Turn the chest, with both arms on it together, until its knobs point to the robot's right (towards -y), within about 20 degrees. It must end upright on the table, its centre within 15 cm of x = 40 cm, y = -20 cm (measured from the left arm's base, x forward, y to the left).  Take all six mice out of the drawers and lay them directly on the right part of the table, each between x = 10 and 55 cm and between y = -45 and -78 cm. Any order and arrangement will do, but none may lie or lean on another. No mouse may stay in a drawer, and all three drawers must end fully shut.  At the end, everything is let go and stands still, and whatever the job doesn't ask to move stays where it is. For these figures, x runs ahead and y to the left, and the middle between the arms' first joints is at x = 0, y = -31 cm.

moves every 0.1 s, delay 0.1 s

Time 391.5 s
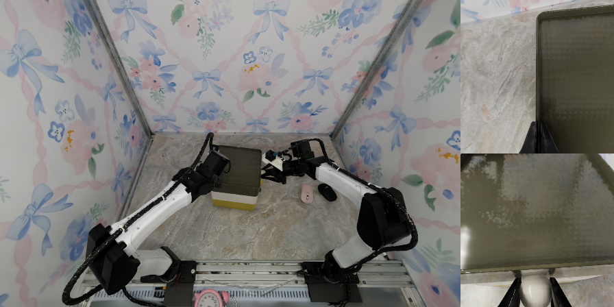C550 R535675366418555515517499598029 L482665359501573569599511487004

R527499497499501498500
R548499494498502495500
R565500490498503492500
R575500487498505490500
R579501486498506488500
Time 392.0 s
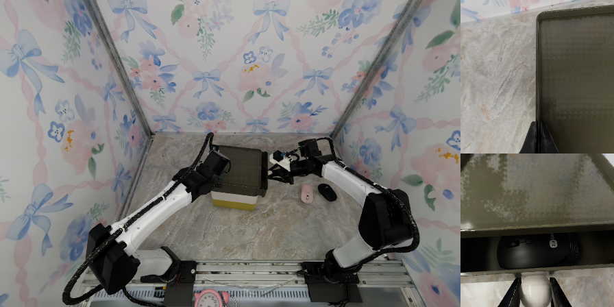C550 R548675365419557514517500599029 L482665359501573569599511488004

R576501486498506488500
R573501487498505487500
R561501488499504488500
R550500489499503489500
R533500491500502492500
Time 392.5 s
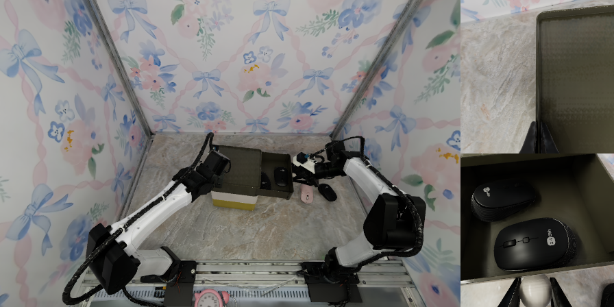C550 R571675362426565517523501597029 L482665359501573569599511488004

R521500493500501494500
R513500494500500496500
R511500494500500496500
R511500495500500497500
R511500495500500497500
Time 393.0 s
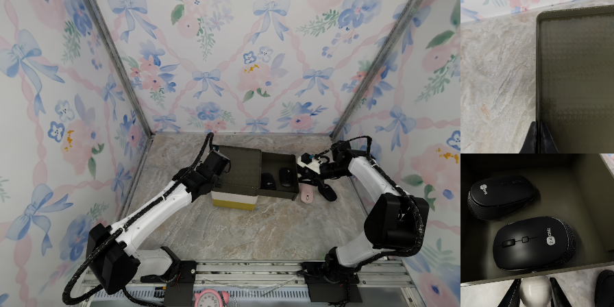C550 R574675362427566517524500597029 L482665359501573569599511488004

R509500496
R505500496
R502500497
R501500497
R501500497
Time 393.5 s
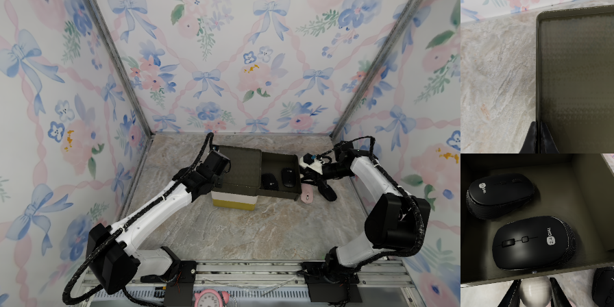C550 R576675361428567518524500597029 L482665359501573569599511488004

R501500497
R501500497
R501500497
R500500497
R500500498
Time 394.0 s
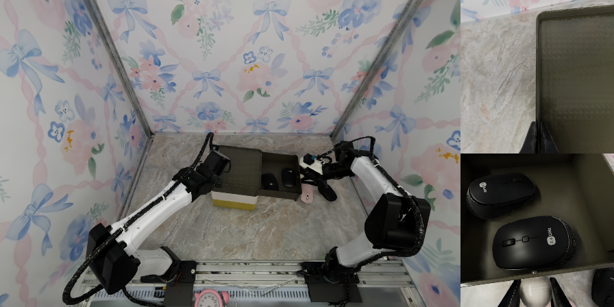C550 R576675361429568518523499597029 L483665359501573568599510487004

hold
hold
hold
hold
hold
R499500500499501501517
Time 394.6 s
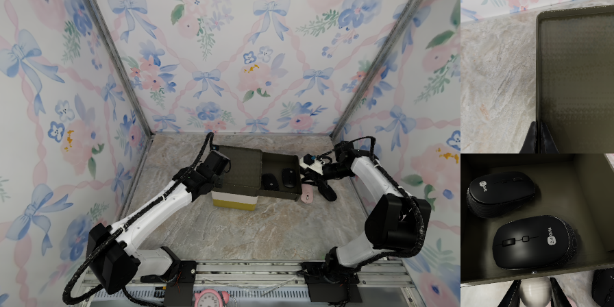C550 R576675361429568518523499597029 L483665359501573568599510487004

R499500500499501501517
R499500500500501501510
R498501501
R498501502
R498501502
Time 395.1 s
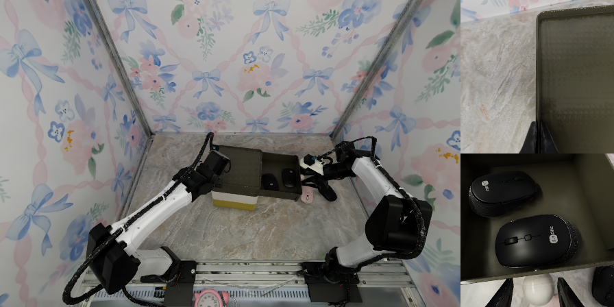C550 R576675360430569518524499597045 L483665359501573568599510487004

R507487501498504501500
R516473499497507500500
R516457500493516498500
R511448499490523496500
R493457494485528495506
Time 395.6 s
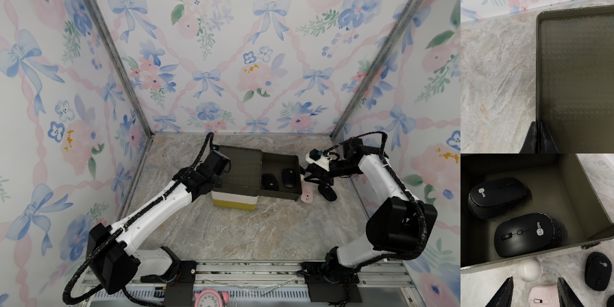C550 R581665362433570525536501593045 L483665359501573568599510487004

R480469491482531495506
R466484490480533496512
R462492494481537495509
R461494499483540494513
R462495503485542493509
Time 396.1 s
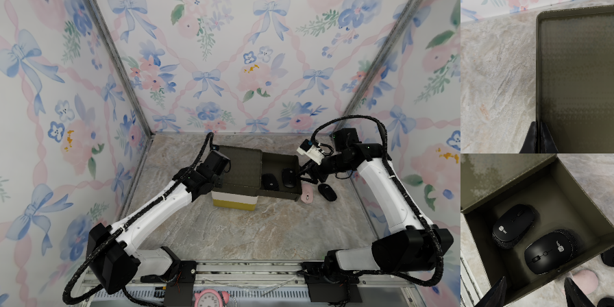C550 R565656354447581527563517576063 L483665359501573568599510487004

R465495506486543493512
R466492510488543493508
R471499513490540494506
R477508513490537494500
R487511512492530494500
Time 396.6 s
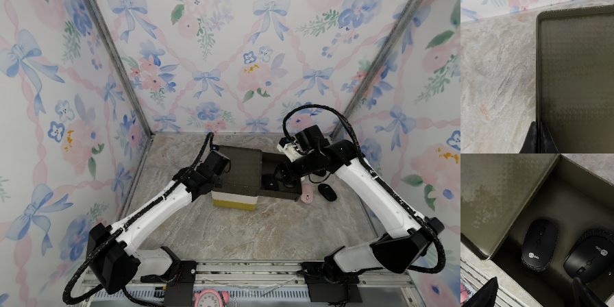C550 R548656351465590528589521541077 L483665359501573568599510487004

R491508513495524495500
R496503512499516497500
R499500510502510498500
R500498509503506499500
R499497509503503499500
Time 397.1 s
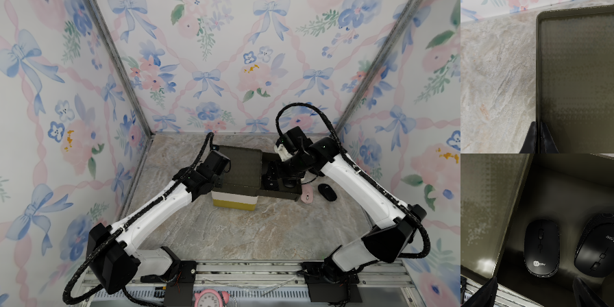C550 R546658353474593528595520522077 L483665359501573568599510487004

R498497508503502499500
R498497508503501499500
R497498508503501499500
R497498506
R498499505
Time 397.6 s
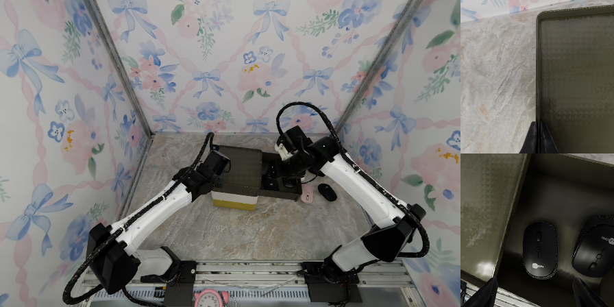C550 R546658354476592530596518521077 L483665359501573568599510487004

R498499504
R499499502
hold
hold
hold
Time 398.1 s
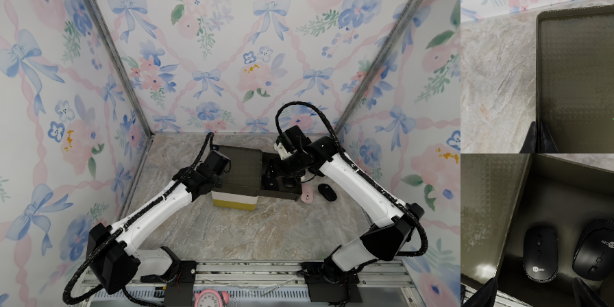C550 R546658355476592531596518521077 L483665359501573568599510487004

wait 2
R499511499500498499500
R499521498
R499532497500497498500
R500531497501497498500
R499516499503497500500
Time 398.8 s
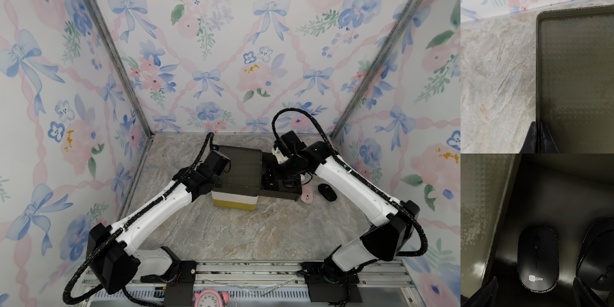C550 R546668354478594527596516521077 L483665359501573568599510487004

R499508501504498501500
R499506501505498502500
R500509499503498501500
R501508498502498501500
R501505498
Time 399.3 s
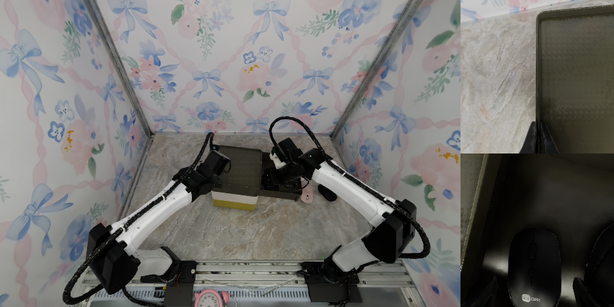C550 R545673355477593529596516522077 L483665359501573568599510487004

R501506498
R502507497
R502506497
R502506497
R502503497
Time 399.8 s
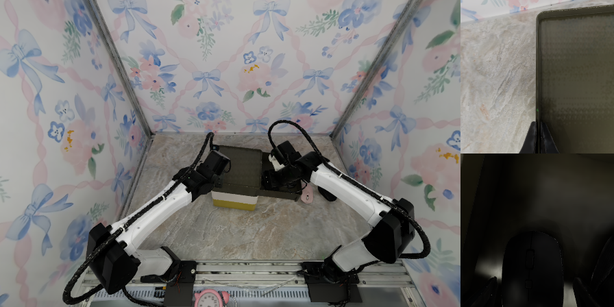C550 R545676355477593529596516523077 L483665359501573568599510487004

R502500497
R502499496
R502499496
R503500495
R503500495
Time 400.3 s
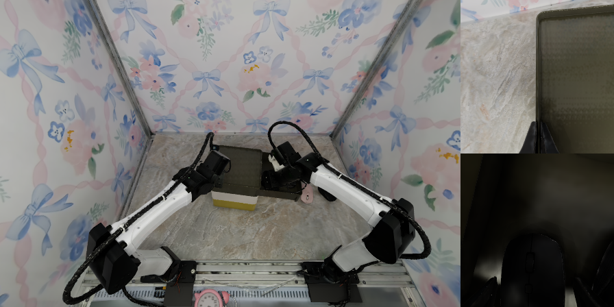C550 R545677355477592531596517523077 L483665359501573568599510487004

R502500496
R502500497
R501500498
hold
hold
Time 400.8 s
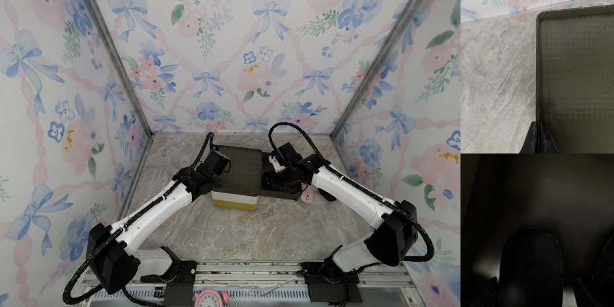C550 R545677355476592531596516524077 L483665359501573568599510487004

hold
R500500499500500499495
R500500499500500499495
R501500499500500500491
R500500499500500500491
R500500499500500500491
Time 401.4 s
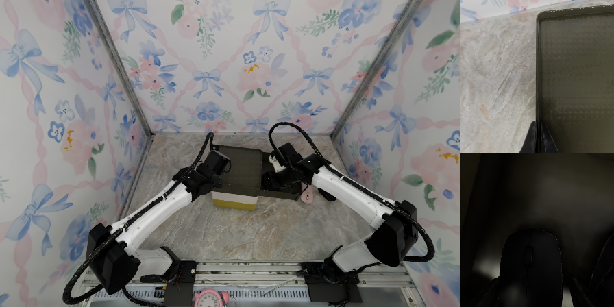C550 R546676354476592531596517524066 L483665359501573568599510487004

R500501500500500500491
R500501500500500500491
R500501500500500500491
R500501500500500500495
R500501500500500500495
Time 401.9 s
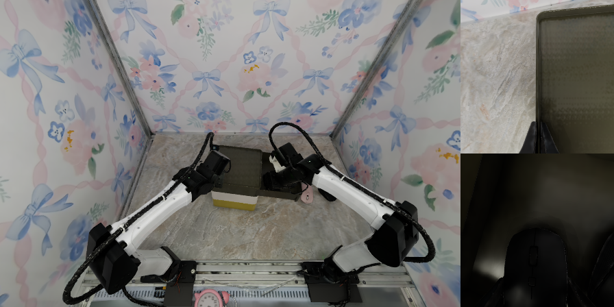C550 R546676354476592531596517524060 L483665359501573568599510487004

R503485500500500500495
R506469499499500500506
R511444498
R514426499
R536444486500502500500
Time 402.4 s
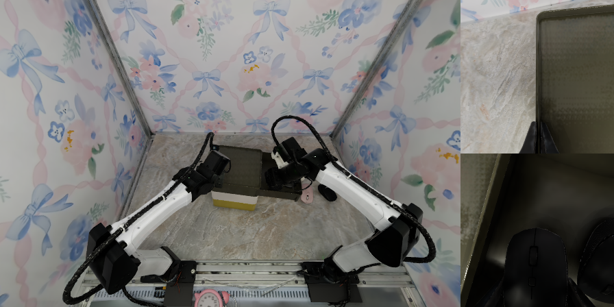C550 R547661355475591533595517525060 L483665359501573568599510487004

R557473471497503498500
R573499457493504496500
R575500454495504498500
R566512459498503499500
R558526463498502500500
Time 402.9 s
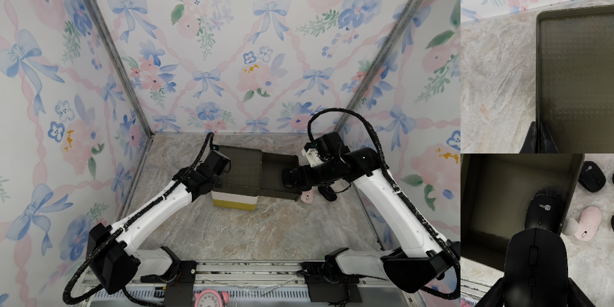C550 R575655342480592535598516514060 L483665359501573568599510487004

R542549472498500500500
R528562483499500501500
R518569493502499502500
R515567501505500503500
R512564509508500502500
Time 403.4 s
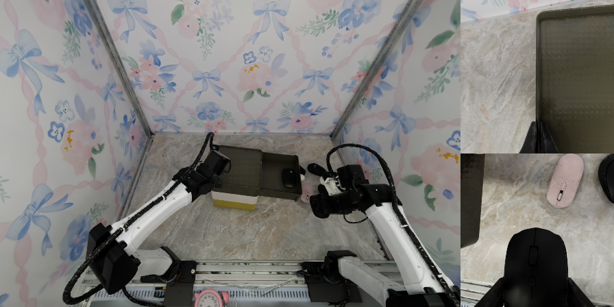C550 R590683327484595527599515505060 L483665359501573568599510487004

R508563514509499502500
R503556518510498502500
R501548521510499502500
R499533523511498502500
R499523523510499502500
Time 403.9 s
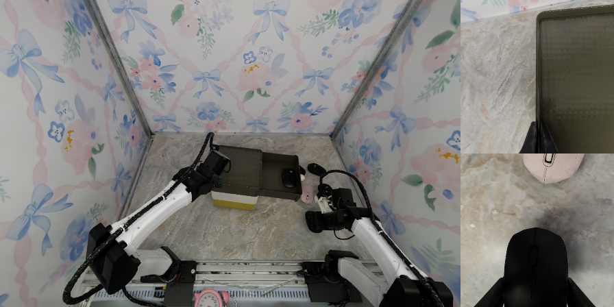C550 R593710325483595527599516506060 L483665359501573568599510487004

R499511522509499501500
R499505519508500501500
R499502515506500502500
R499502510504500502500
R498498507502500502528
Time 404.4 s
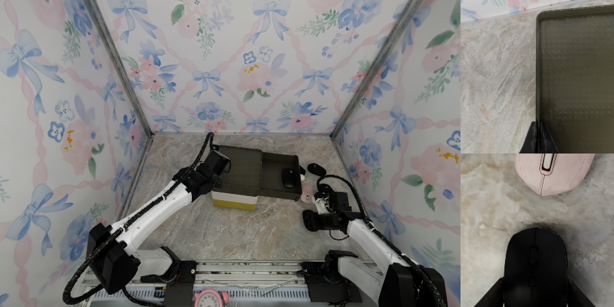C550 R593714329483593533599515507060 L483665359501573568599510487004

R499494505501500502528
R499494503500500501517
R499494503
R499494504
R499494505
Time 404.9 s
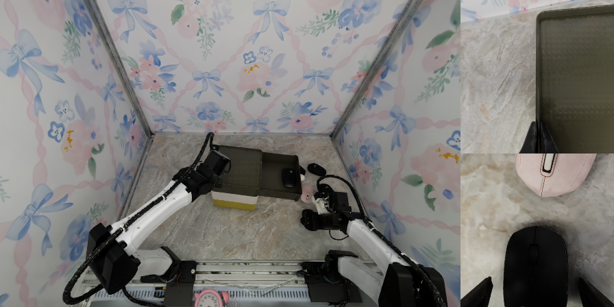C550 R593714329483593533599516507087 L483665359501573568599510487004

R499494506
R499494506
R499497504
hold
hold
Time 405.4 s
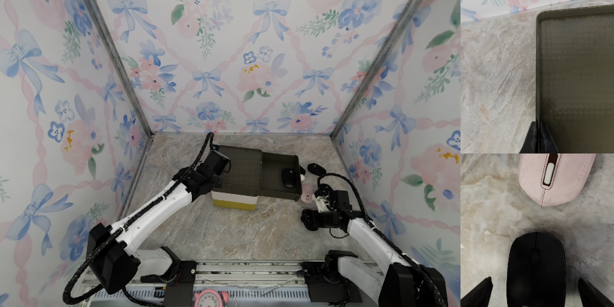C550 R593712331483592534599516507087 L483665359501573568599510487004

hold
hold
hold
R500479500
R500458500
R499435503502502498500
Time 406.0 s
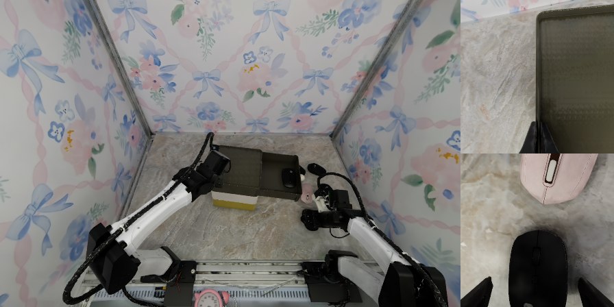C550 R592708332482592534598516508087 L483665359501573568599510487004

R497426501502504496500
R496428495498507493500
R499432493496511491500
R502434494496514489500
R505435497496516487500
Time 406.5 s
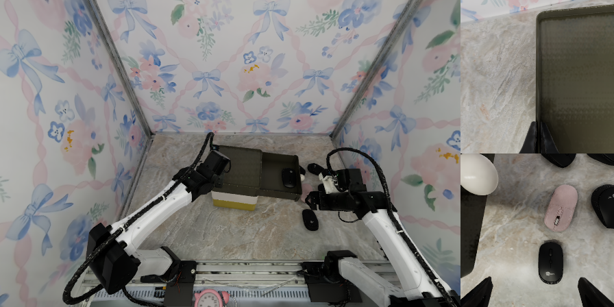C550 R588673337487589544599511506087 L483665359501573568599510487004

R499443511498518485500
R493451524499520483500
R485474541500520483495
R482490552502521483495
R480501558505521484491
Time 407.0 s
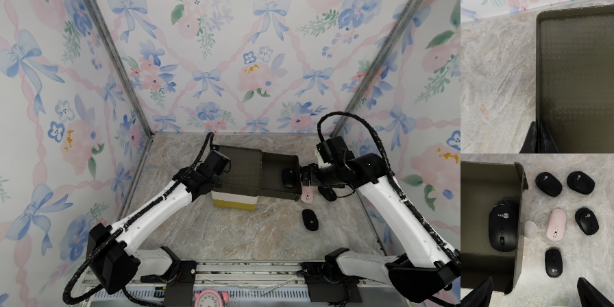C550 R577654351506590543600497493083 L483665359501573568599510487004

R477501562507519484492
R475501553508516487493
R475502543508513489500
R482504522506510492500
R487504511505507493500
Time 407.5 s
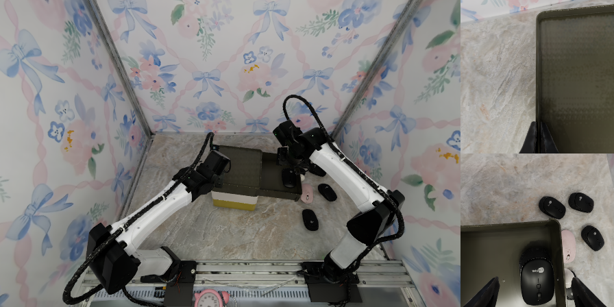C550 R561658371522587545597486480074 L483665359501573568599510487004

R498501503504506494500
R504498503504505495500
R507497503503504495500
R508497503503503495500
R507498503503503495500
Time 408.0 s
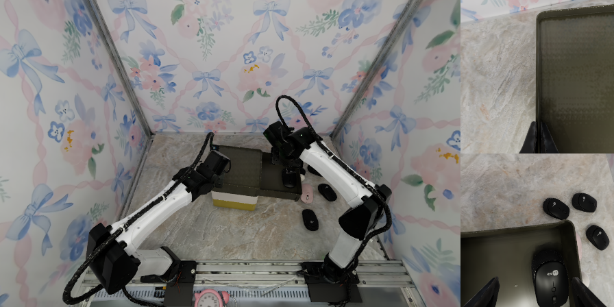C550 R559658371524586545596486477074 L483665359501573568599510487004

R507499503502502495500
R506500503502502495500
R504500502501501496500
R502501501
hold
